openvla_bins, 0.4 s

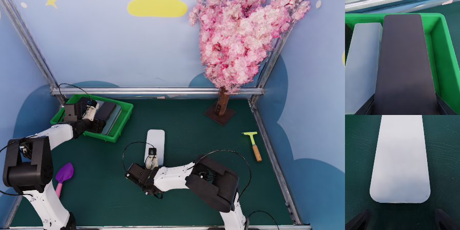R -84 244 918, 0 -8 100, 100 2 0, 92. L -370 36 1002, 19 -8 98, 96 20 -17, 68. Camera 891, 2 -65 -76

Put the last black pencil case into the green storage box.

128 128 128 128 128 128 255 124 128 129 127 127 128 157
